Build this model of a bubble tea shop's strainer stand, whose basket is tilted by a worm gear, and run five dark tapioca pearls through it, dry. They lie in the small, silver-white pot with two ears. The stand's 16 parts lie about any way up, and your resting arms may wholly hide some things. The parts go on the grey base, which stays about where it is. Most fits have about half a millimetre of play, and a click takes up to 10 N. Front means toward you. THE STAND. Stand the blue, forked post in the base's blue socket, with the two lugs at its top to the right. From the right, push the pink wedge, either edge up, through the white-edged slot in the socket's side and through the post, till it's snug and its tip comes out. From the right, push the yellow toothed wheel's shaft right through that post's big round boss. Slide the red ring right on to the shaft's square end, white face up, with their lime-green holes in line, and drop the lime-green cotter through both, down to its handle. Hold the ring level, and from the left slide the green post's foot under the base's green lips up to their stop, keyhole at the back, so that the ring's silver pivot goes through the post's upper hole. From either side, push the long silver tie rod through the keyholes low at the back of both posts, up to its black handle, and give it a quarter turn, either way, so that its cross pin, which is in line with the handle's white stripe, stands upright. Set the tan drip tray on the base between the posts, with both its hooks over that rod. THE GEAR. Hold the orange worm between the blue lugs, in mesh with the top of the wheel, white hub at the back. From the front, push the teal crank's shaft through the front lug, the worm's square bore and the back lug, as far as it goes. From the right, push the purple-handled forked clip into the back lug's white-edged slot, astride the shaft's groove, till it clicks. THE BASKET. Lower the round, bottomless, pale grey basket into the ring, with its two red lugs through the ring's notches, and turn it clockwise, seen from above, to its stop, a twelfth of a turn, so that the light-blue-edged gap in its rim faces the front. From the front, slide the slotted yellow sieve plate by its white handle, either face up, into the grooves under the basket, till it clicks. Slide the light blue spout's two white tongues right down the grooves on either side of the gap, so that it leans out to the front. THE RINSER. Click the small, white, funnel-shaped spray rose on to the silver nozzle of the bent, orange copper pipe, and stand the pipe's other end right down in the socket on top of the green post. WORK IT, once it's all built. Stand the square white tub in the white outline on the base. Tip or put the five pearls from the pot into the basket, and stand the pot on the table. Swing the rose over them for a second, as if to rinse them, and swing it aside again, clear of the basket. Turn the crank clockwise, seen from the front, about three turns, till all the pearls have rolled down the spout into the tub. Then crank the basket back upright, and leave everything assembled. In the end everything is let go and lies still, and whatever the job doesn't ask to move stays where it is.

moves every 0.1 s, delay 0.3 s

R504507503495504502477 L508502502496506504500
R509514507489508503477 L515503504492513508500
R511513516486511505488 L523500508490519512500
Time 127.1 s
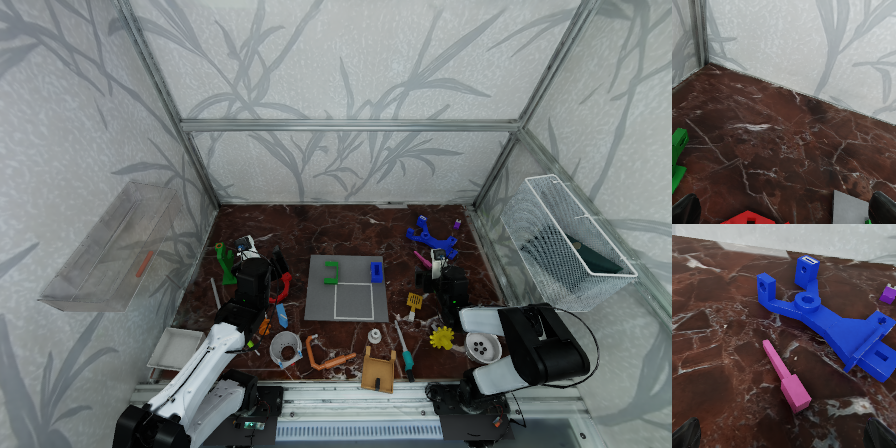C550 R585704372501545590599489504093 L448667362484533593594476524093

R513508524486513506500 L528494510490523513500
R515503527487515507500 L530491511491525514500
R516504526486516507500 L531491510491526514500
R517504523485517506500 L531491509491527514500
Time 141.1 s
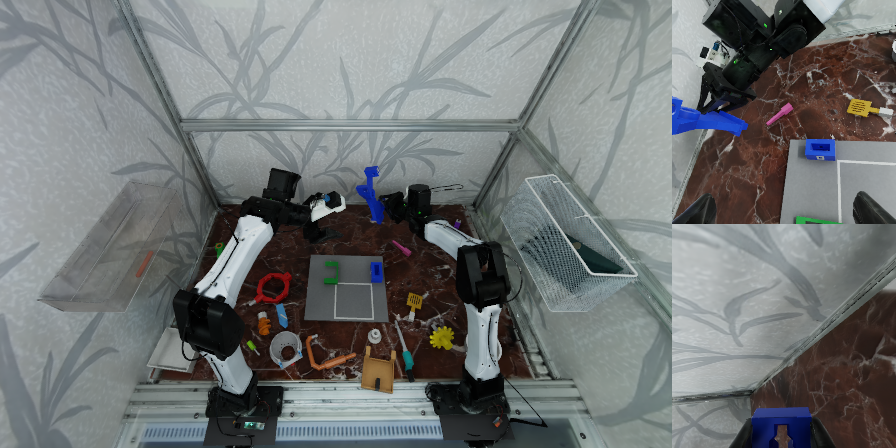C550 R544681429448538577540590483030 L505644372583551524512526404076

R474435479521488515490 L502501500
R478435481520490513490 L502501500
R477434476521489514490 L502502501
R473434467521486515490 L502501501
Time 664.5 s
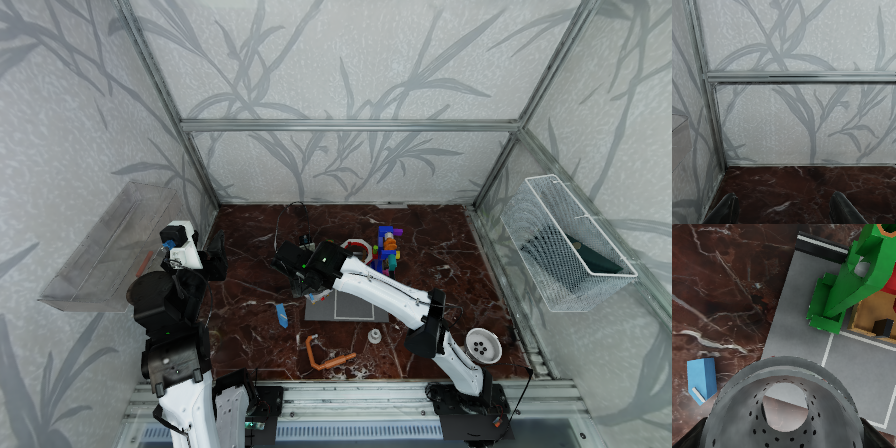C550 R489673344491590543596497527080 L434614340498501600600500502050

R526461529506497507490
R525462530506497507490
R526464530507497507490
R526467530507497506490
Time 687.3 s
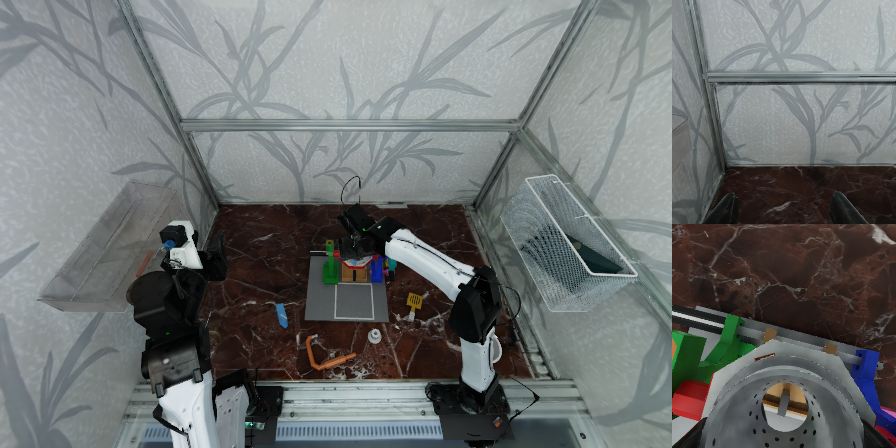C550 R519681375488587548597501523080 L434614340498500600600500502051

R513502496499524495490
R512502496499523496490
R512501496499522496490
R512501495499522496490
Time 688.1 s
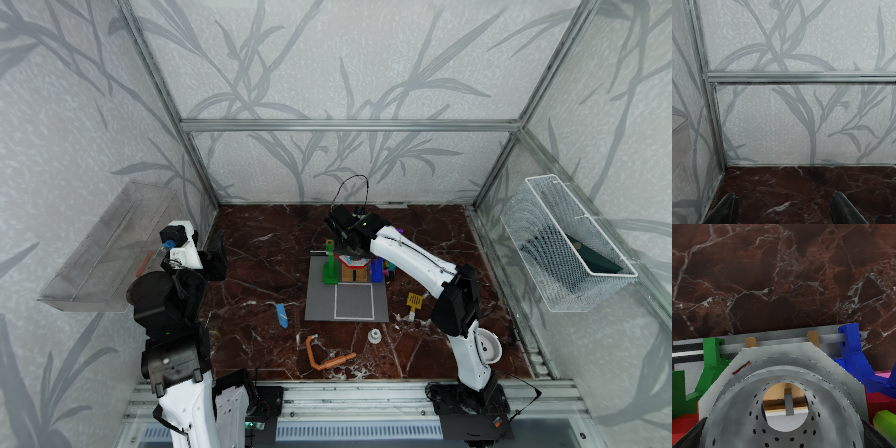C550 R519681375507587548599500485080 L434614340498500600600500502051

R503499499500509499490
R503499499501506498490
R503499499501504498490
R502499499501503499490
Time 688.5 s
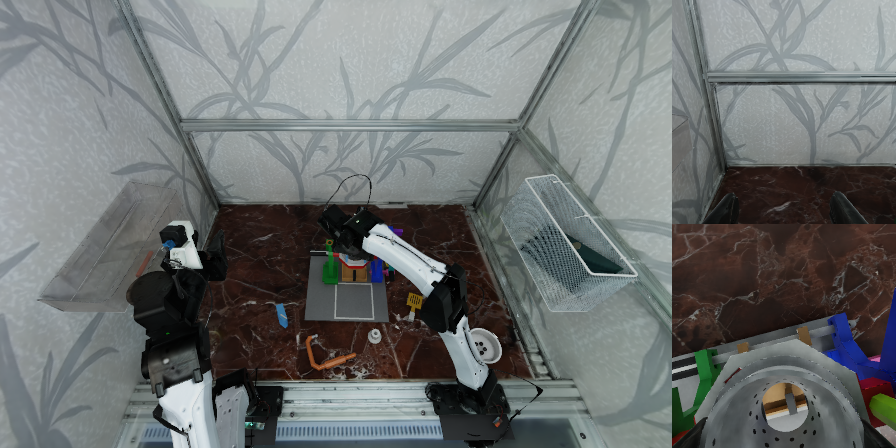C550 R519681375514587547596500472080 L434614340498500600600500502051

R502499499501503499490
R502499499501503499490
R502499499502503499490
R503499499501503499490
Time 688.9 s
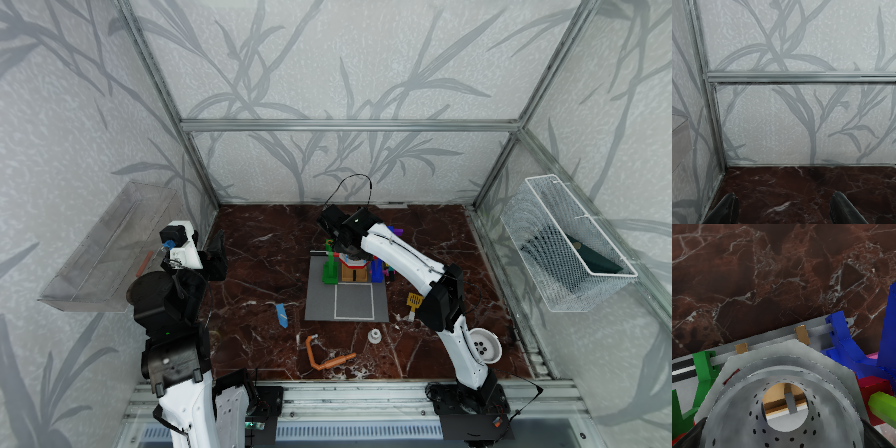C550 R519681375515588546595499469080 L434614340498500600600500502051

R503499499501503499490
R503499499501503499514
R502499499501503499514
R502499499501503499513
R503495499
R503494499
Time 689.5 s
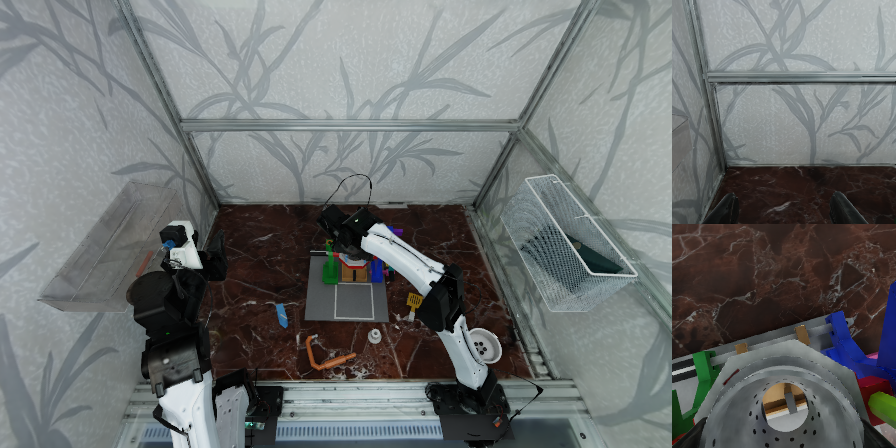C550 R519681375515588546595499469080 L434614340498500600600500502051

R502494499
R502495499
R501494500
R501494500
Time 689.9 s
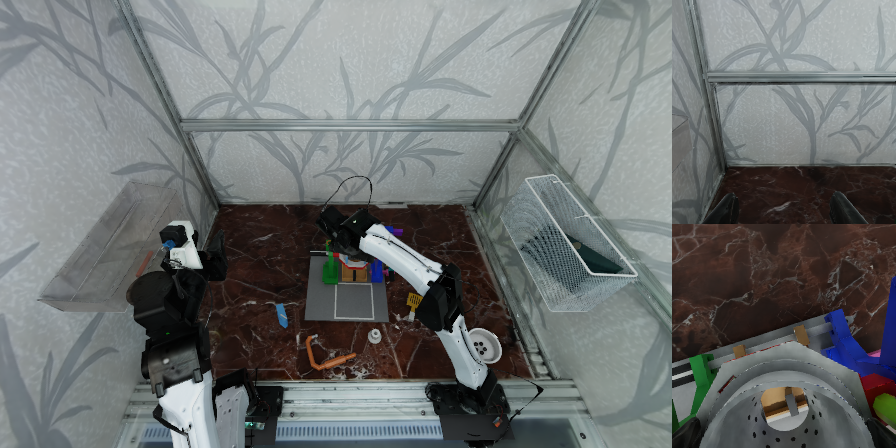C550 R519682375517587546594499466092 L434614340498500600600500502051

R501494500
R501487495500499499500 L506506508499505504500
R502480488499499497500 L512512516497511508500
R501477485500500497500 L518522525494516510500
R502483483501502497500 L521532531492519511500
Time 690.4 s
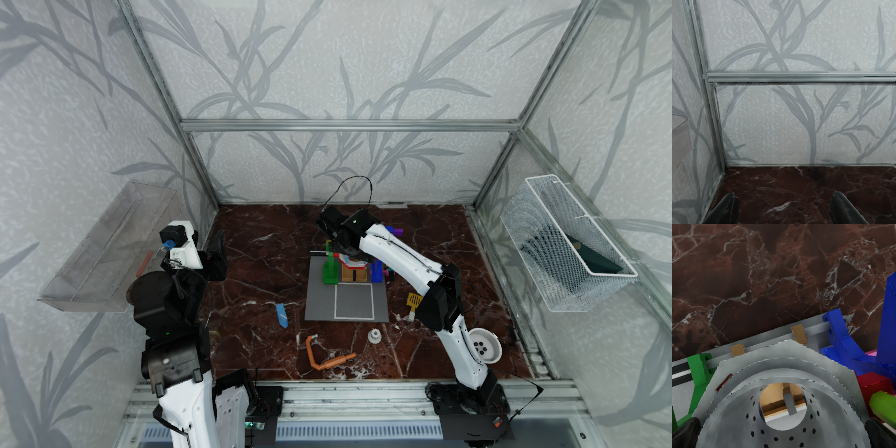C550 R520681375517587545594499466092 L434614340499500600600500501051

R504494486500502497500 L520529526493517510500
R503497485503504498500 L521529523494517509500
R502494483506506500500 L522528521495518509500
R501490482508506501500 L521527519495517508500
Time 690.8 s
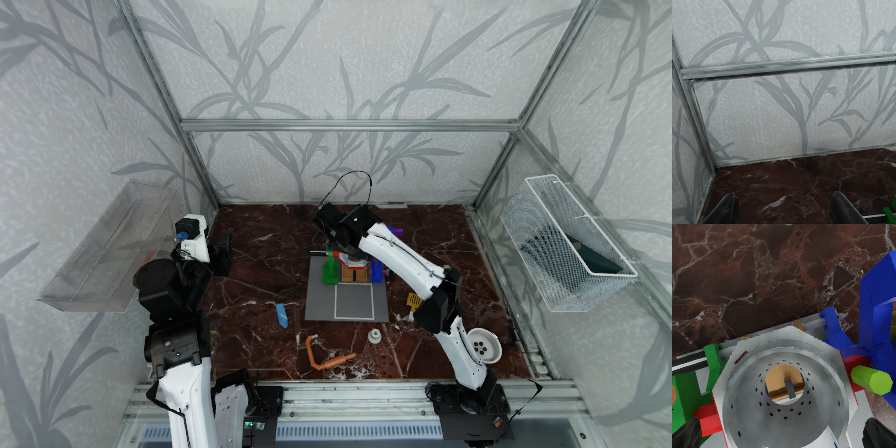C550 R518674372517586547595500467092 L436618345508505600599506492051

R504483474511506503500 L522533520494518508500
R510480469513507502500 L524535518495519508500
R513482469512507502500 L523532515495518507500
R514486470513506502500 L524532513496519506500
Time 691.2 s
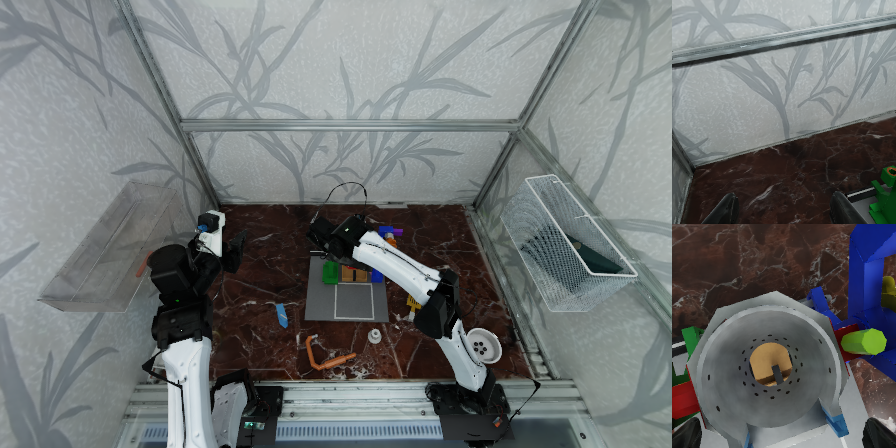C550 R518678364524585547593494465092 L442629354524516596596512474051

R518492469513505501500 L525531511497520506500
R521495470511505500500 L525532510497519505500
R520496472512504502500 L527536508497520505500
R521498474513504503500 L529537506497521504500
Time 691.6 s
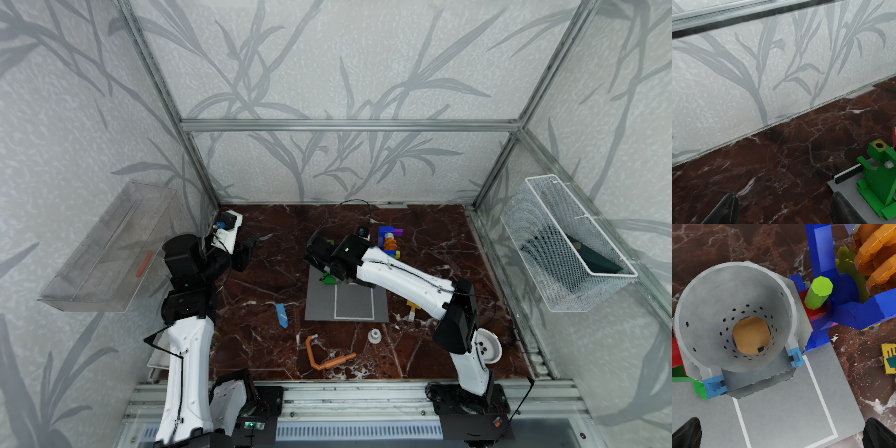C550 R521676353527580554592494462092 L447640360537525589590514458051

R522499477512503502500 L527533504498520504500
R521502479512503503500 L528535502498521503500
R522507480513502504500 L529536500499522502500
R522508482511502504500 L528533498499521501500
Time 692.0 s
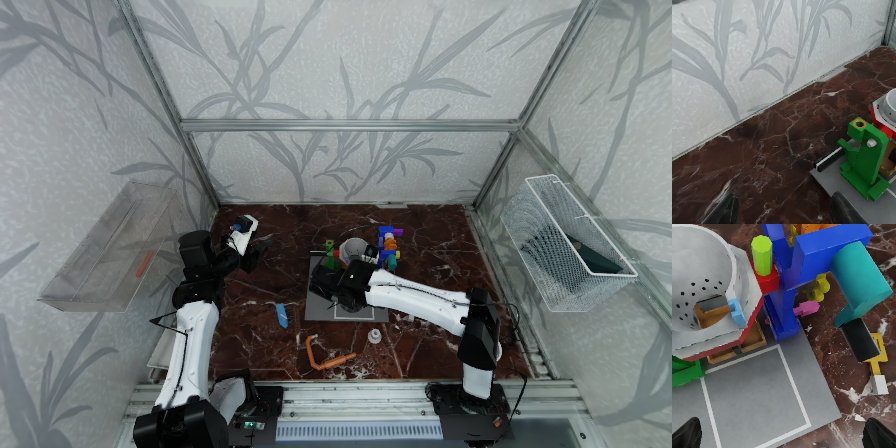C550 R527678342531574560592494461092 L453651364551532580581514443051

R521511483511501504500 L529535495498521500500
R519514486511501505500 L530535492499522500500
R519515487510501504500 L528532491500521499500
R518519489510501505500 L528535488498521498500
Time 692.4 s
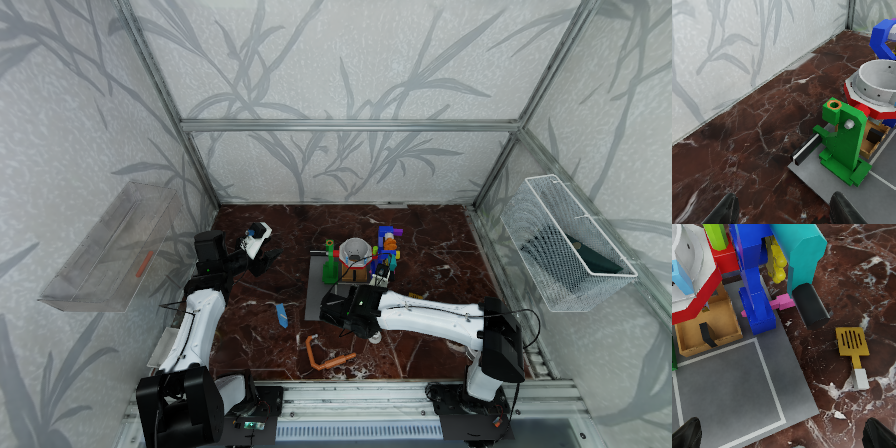C550 R533682334532569565592495461092 L459661365562535570571513431051

R518522490510500506500 L529536486498521497500
R518522491509500506500 L527533486498520497500
R519523492508500506500 L527534482498520495500
R519524494508499506500 L526532480498520494500
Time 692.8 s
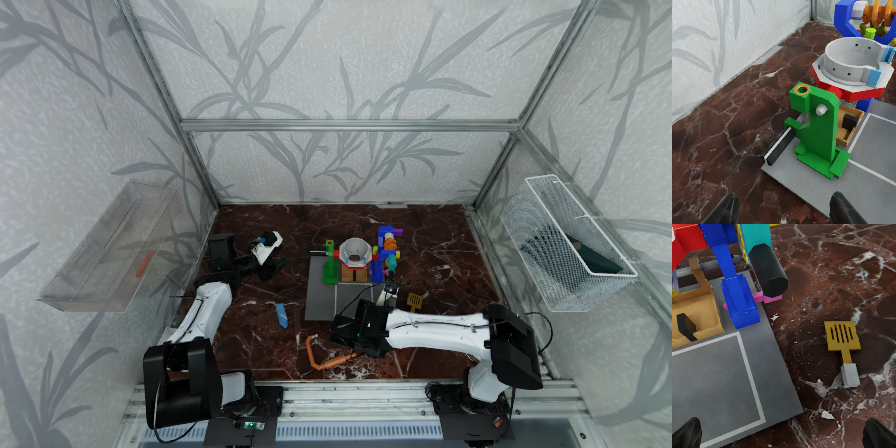C550 R540690329531563571592499461092 L466673365574537556556511418051

R522526494508499505500 L527531478498520494500
R525526496506498503500 L524530478496517494500
R524523498505498502500 L520527479495514494500
R523519500504498501500 L516523480494511495500
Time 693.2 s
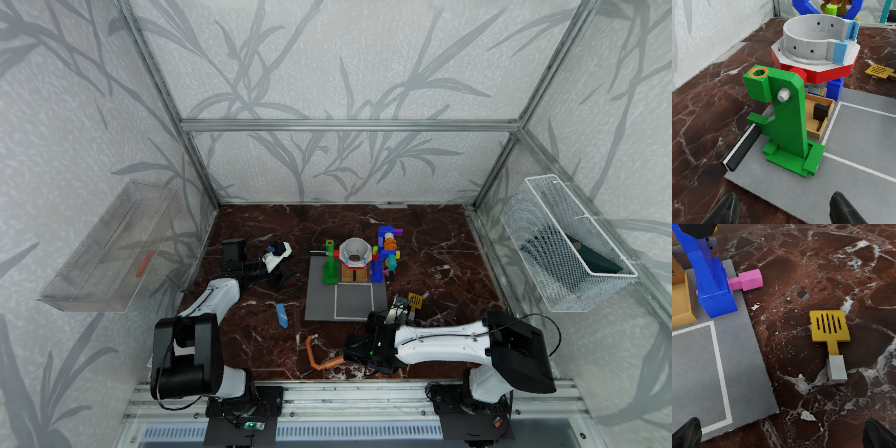C550 R547700325529560575593501463092 L473683362583537542542507410051

R514510502504498501500 L512516484495509495500
R510508506503498501500 L509508487497507496500
R509508509503498500500 L507504489498505496500
R511507509 L507503489497504497500
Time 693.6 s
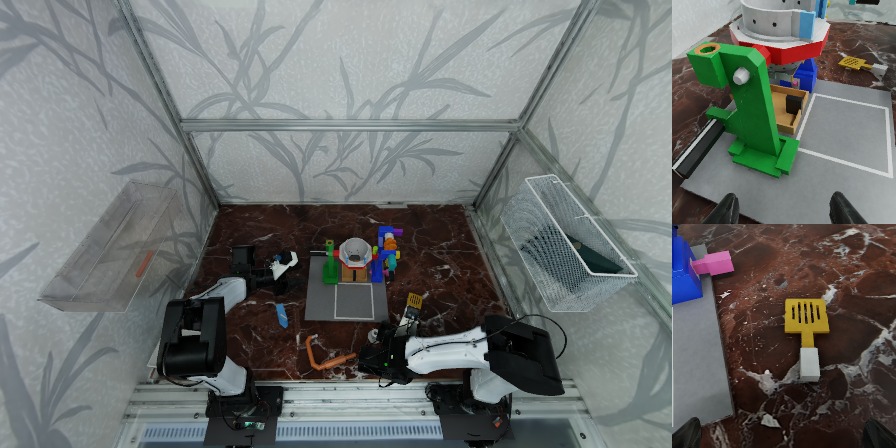C550 R555709323528557577594501465092 L477691358588536532533503406051

R511506509 L507504489497504497500
R509503508501499499500 L506503489496504497500
R510502508 L505503491497503497500
R510502507501500499500 L503503494497502498500
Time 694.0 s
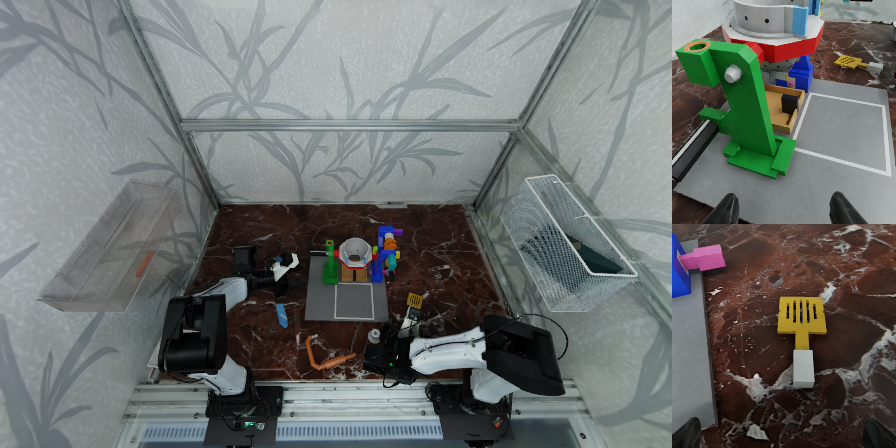C550 R557712324527556578594501466092 L478692358588535530531504405051

R511502506500501499500 L502503495497501499500
R511503506 L501502498
R511502505
R509502502
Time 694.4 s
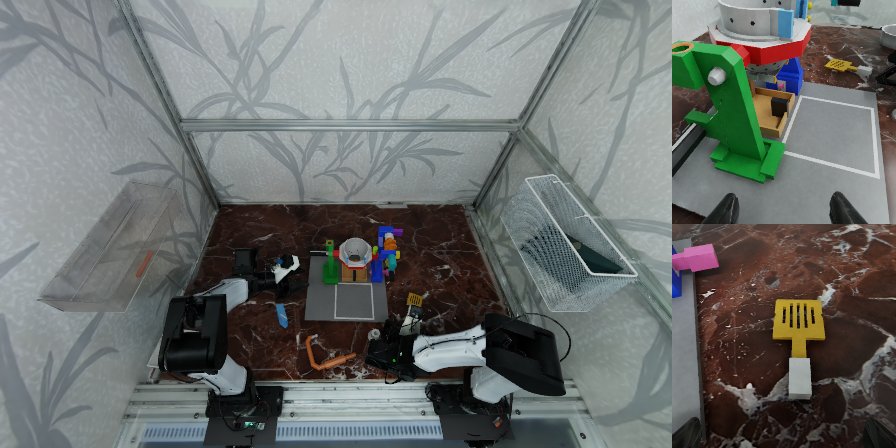C550 R559714327528556578594501466092 L479693356590534527528501404051

R506500501
R505499500
R506499500
R506499500
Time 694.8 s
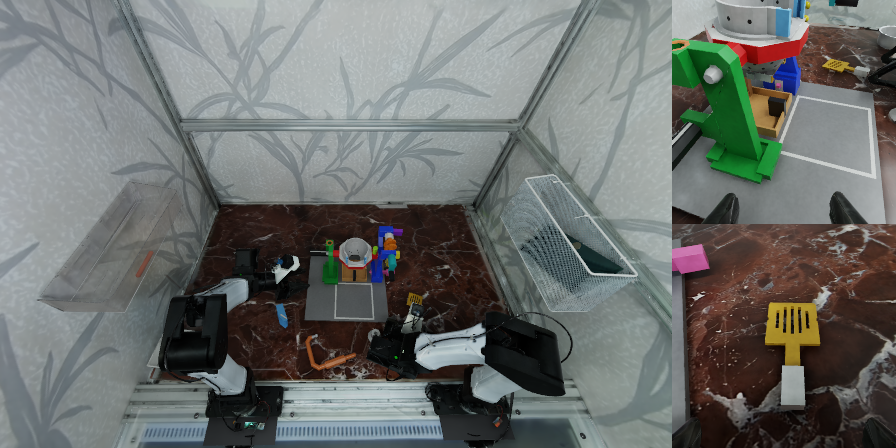C550 R561714328529556577594500465092 L480693355590534526528500404051

R505499500
R503500500
hold
hold
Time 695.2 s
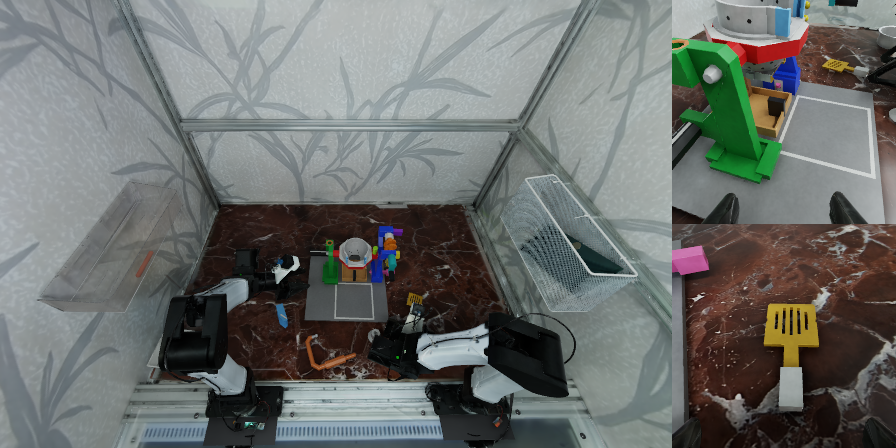C550 R562714328528556578594500465092 L480693355590534526528500404051

hold
hold
R500499500500501499464
R500499500500501499464
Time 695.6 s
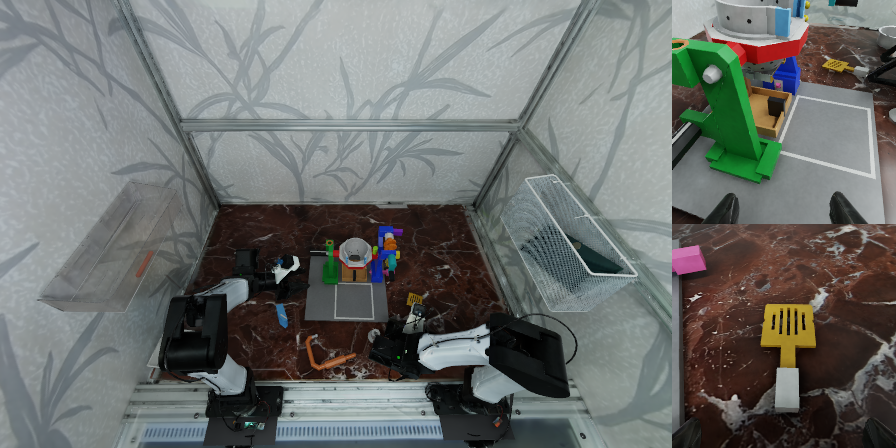C550 R562714328528556578594500466092 L480693355590534526528500404051

R500499500500500499481
hold
hold
hold
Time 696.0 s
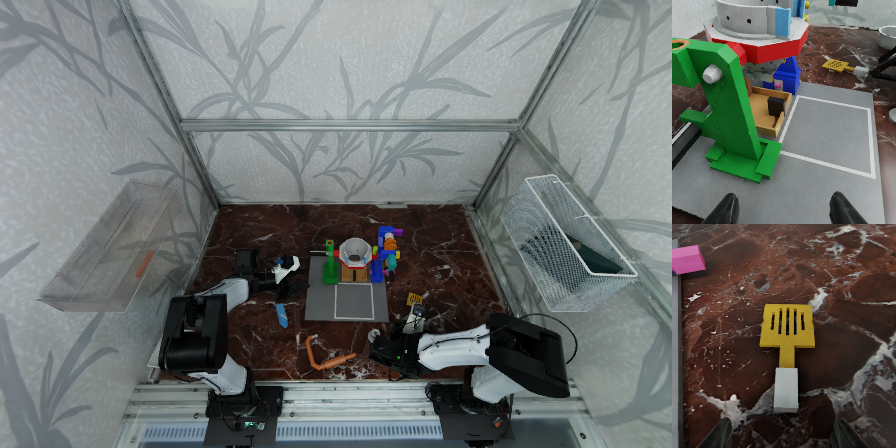C550 R562714328529556577594499466057 L480693355590534526528500404051

R496503505500500502500
R493506510499500503500
R495508513499500503500
R497510514
R497511512499498502500
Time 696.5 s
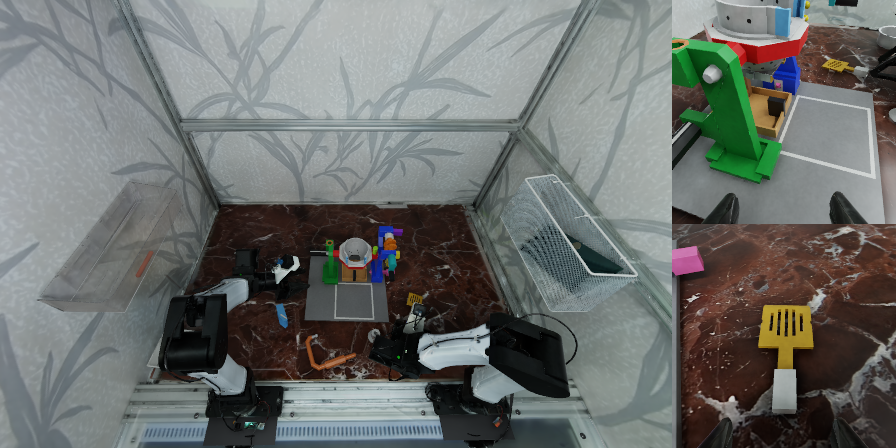C550 R563714329529556577594500465057 L480693355590534526528500404051

R499513509498497501500
R499513506498496501500
R500512505498497501500
R501511504498498501500
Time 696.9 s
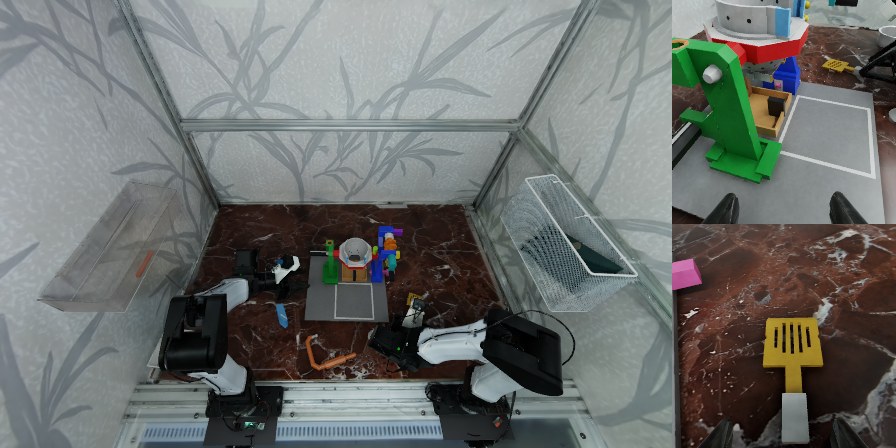C550 R563715333530555578593502463057 L480693355590534526528500404051

R503511503497499500500
R503511502497499500500
R502510500497499500500
R500509499497498501500
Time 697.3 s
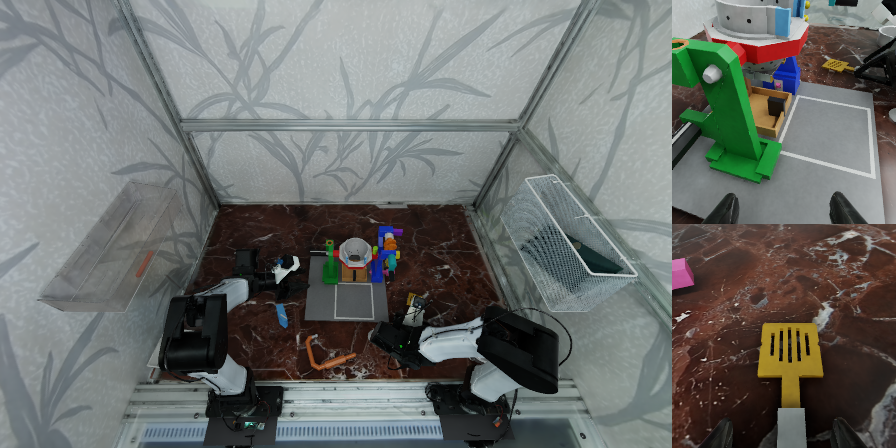C550 R564717335531555578593500463057 L480693355590534526528500404051

R499509498497498501500
R499508497497498501500
R499508497497498501500
R499508497497498501500
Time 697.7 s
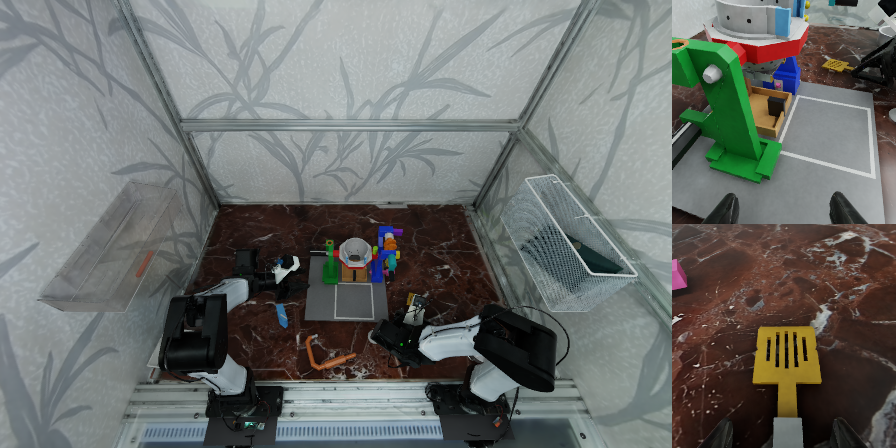C550 R565718336532554578593500462057 L480693355590534526528500404051

R499507498497499501500
R499505499
R499502499
hold
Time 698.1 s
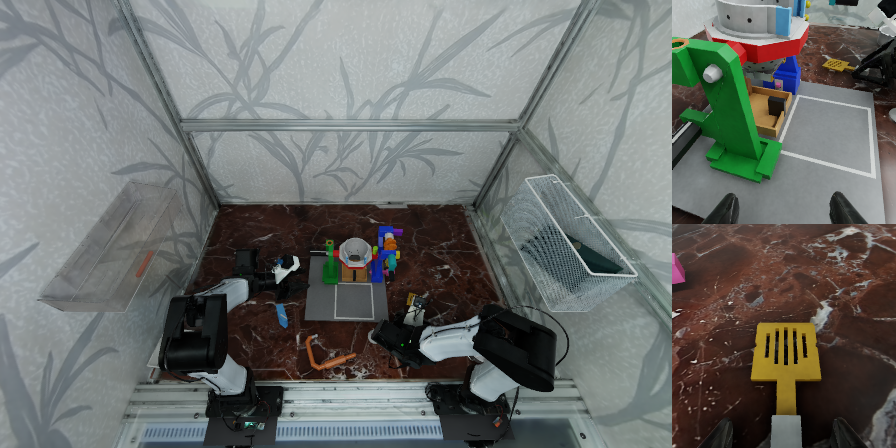C550 R565719336531556577593499463057 L480693355590534526528500404051

hold
hold
R500500500500500500460
R500500500500500500460
R500500500500500500463
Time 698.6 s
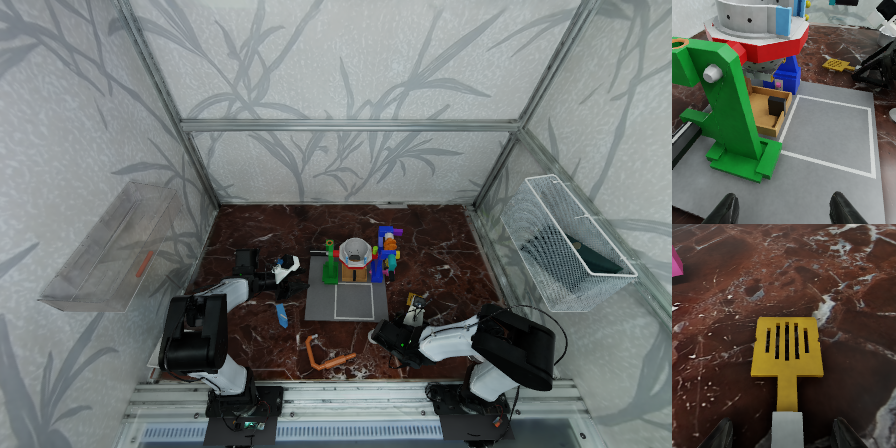C550 R565719336530557577593500464057 L480693355590534526528500404051

R501500500500500500482
R501500500500500500485
R501500500500500500485
R501500500500500500485
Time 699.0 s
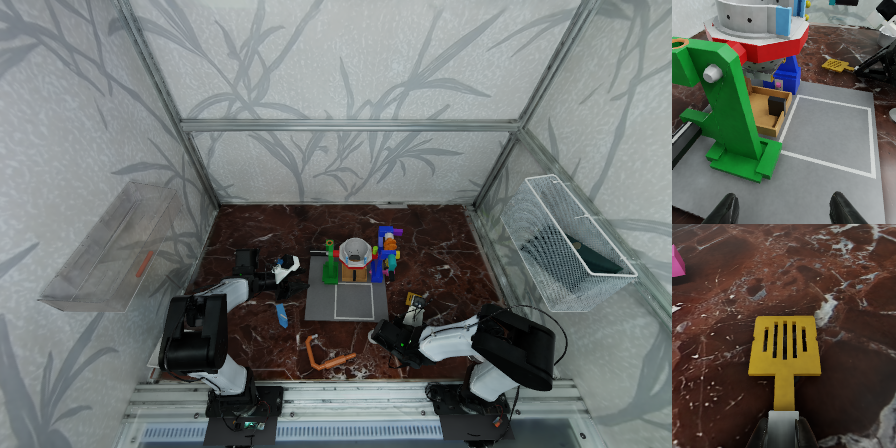C550 R565720336530557577593500464015 L480693355590534526528500404051

hold
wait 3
R503491498498500497490
R506482496497500494490
R502472499498499495490
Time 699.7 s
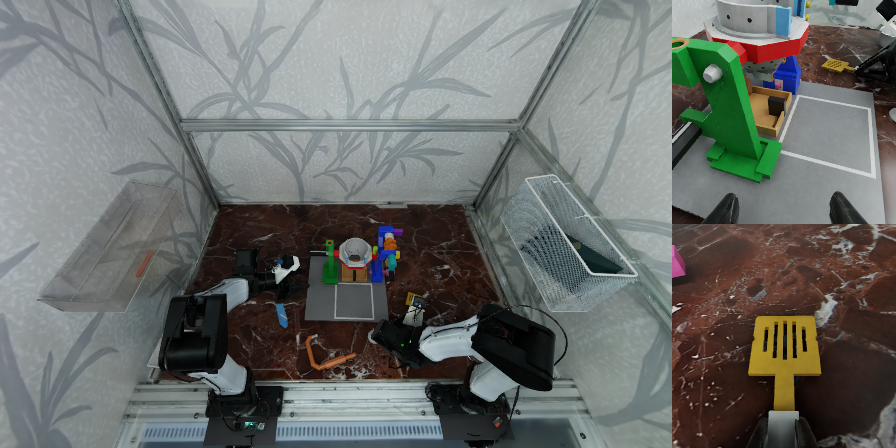C550 R565720336529557577593501464015 L480693355590534526528500404051

R494465503501498497490
R482465507503496498490
R475468508503494497490
R466472509504492497490
